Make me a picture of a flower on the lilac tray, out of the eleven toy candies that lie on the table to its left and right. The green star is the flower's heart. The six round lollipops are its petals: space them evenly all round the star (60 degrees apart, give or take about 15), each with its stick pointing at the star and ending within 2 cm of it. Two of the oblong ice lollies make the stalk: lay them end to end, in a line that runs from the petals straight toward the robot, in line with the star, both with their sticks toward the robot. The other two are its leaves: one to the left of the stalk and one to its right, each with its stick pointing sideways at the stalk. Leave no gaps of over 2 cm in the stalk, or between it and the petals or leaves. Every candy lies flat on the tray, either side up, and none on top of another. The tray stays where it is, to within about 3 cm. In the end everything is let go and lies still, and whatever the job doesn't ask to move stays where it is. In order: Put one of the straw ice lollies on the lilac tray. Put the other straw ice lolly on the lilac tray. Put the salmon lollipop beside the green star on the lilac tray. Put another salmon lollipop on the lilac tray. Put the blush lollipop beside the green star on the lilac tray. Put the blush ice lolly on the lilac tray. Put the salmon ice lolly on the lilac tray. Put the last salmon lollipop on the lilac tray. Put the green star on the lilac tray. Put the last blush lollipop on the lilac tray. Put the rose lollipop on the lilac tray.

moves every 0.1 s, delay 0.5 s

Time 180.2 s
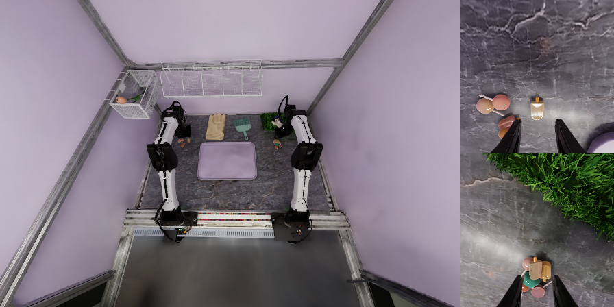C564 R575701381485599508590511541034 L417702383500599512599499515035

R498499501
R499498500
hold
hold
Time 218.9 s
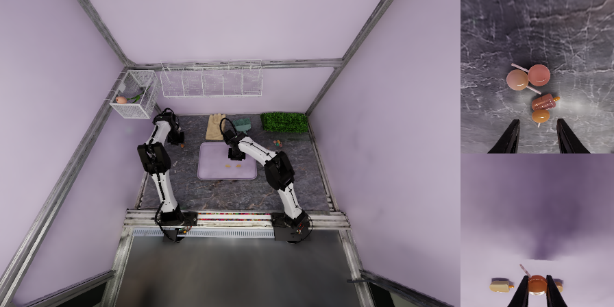C564 R503705340496600502600504496020 L407705371499600502599500515039

R508520497495500497500 L507529493492500499500
R508521497495500496500 L507528493493500499500
R508520496495500497500 L507527493493500499500
R508518497496500497500 L507525494493500499500
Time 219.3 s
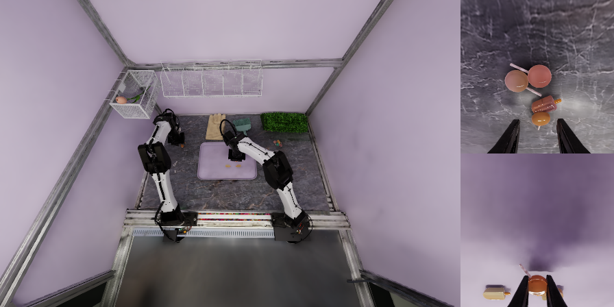C564 R504707340498600500600502496020 L407707371500600500599500516039

R507515498496500497500 L507525494493500499500
R507515498496500497500 L507524494494500499500
R507515498496500497500 L507521495494500499500
R507515498496500498500 L507520495495500499500
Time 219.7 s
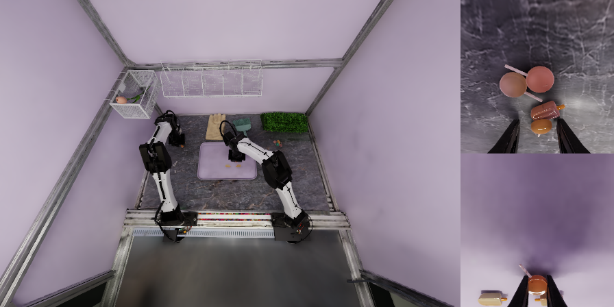C564 R504709339499600499600501496020 L407709370500600498599500516039

R507515498496500498500 L506520495495500499500
R507515498496500498500 L506519495495500499500
R507514498496500498500 L506519495495501499500
R506507499498500499500 L506519496495501499485
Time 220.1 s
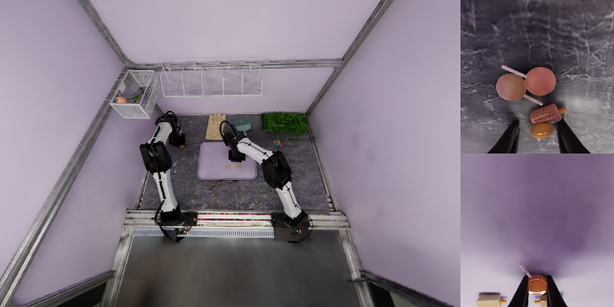C564 R504710339499600498600501496020 L407711370500600497599500516039

R504500501499500500500 L506519496495501499485
R504500501499501500514 L505519495495501499479
R504501501499501500514 L503519494495500499487
R504501501499501500509 L502519494495500499493
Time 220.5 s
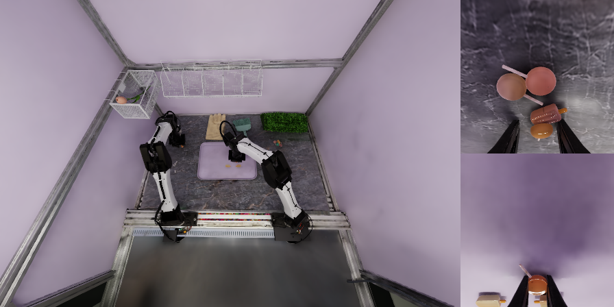C564 R504710339499600498600501497020 L407711370500600497599500516039

R503501500 L502519494495500500493
R502501499 L502519494496500500493
R502501499 L502519494496500500490
R499486501502500502500 L502495500502500500490
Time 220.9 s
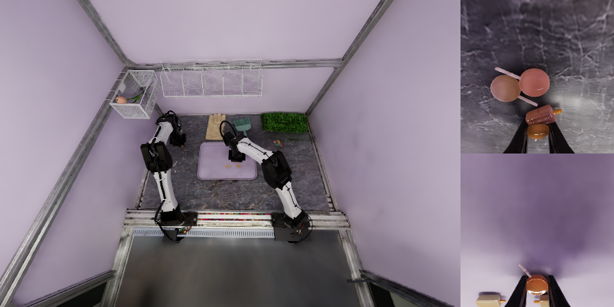C564 R504710340499600498600501497029 L408711370500600497599500516019

R497470504506500505500 L501471505507500501490
R502457502506496505500 L504457500507498501490
R508445499506492504500 L508443495507496501490
R516446506505489503509 L517439496508495500490
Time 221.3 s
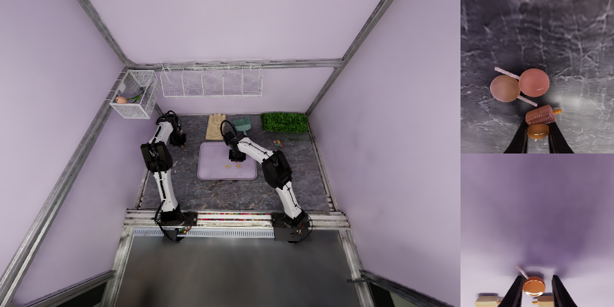C564 R505710340499600498600501496033 L408711370500600496599500516019

R522456512504487502509 L524441499508494500490
R525469520504486501505 L532454502507493500490
R526477522503485500500 L536466503505493500490
R524479523504484501500 L537470505506492499490
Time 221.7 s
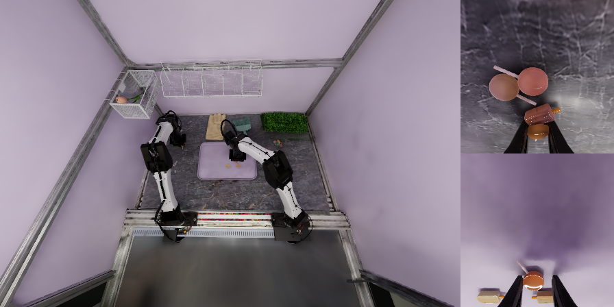C564 R505706340498600499600502498033 L408710370500600497599500516019

R523481524504483501500 L535470508507491499490
R523486523503483500500 L534471509507491499490
R524489522503483499500 L535471509508491499490
R524494522502483499500 L536474508507491498490
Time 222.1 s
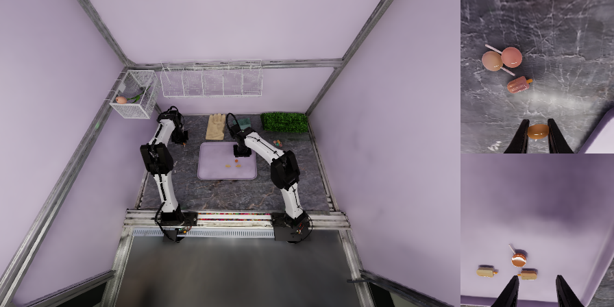C564 R512698344497600501600503508042 L417701369500600499598500520019

R526498519501483498500 L536478505506491498490
R526498519501483498500 L536478506506491498490
R527497519501483498500 L536480505506490497490
R527495519502483499500 L536483503505490497490
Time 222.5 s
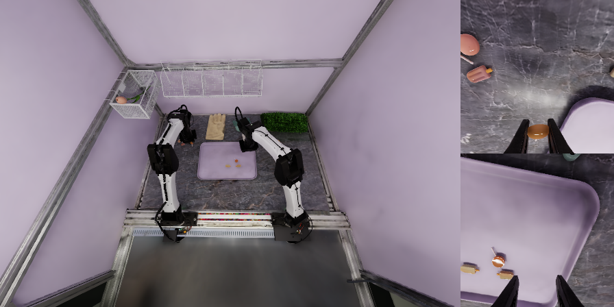C564 R521693352496600503598503521042 L430699370500600501597500525019

R527495518502483499500 L537486501504491497490
R528496517501483499500 L537486501505491497490
R528496517501483499500 L537485501505491497490
R528497516501483499500 L537485500505491496490
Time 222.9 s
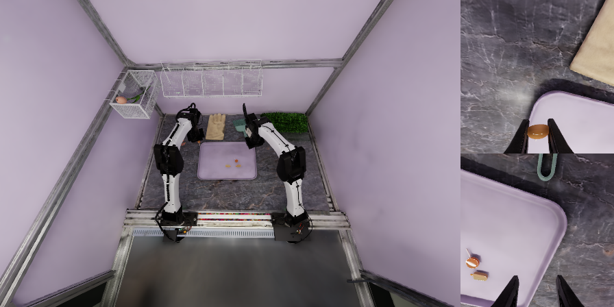C564 R530694358497600503594501534042 L442697370501600503595498531019

R528497513501483499500 L537485501505491496490
R528499513501483499500 L538487501505491496490
R528500514501483499500 L539488501505491496490
R529503515501483499500 L539491499504491496490
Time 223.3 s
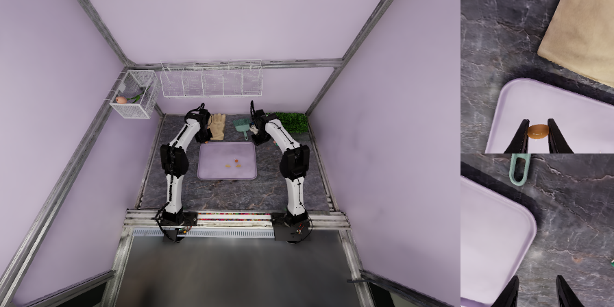C564 R540693364498600504588500547042 L455696369502600504593497537019

R530504514501483499500 L539493499504490495490
R530507513500483499500 L538495499504490495504
R528507513500483499500 L536495500505491495490
R518504511501487500500 L527492503505493495493
